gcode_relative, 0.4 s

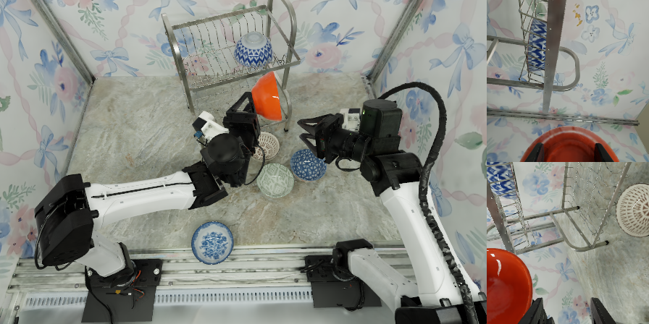R 282 -178 288, 64 63 -44, -37 -25 -89, 38. L 322 -43 345, 97 -21 10, -6 18 98, 39. Camera -105 -19 836, 48 -2 -88, -2 -100 1

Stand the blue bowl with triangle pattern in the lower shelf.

T1 G91 G1 X-3.3 Y-14.0 Z-18.7 A-9.2 B-8.8 C10.1 S38.1
T2 G91 G1 X17.8 Y5.1 Z47.0 A14.3 B-0.4 C1.2 S34.3
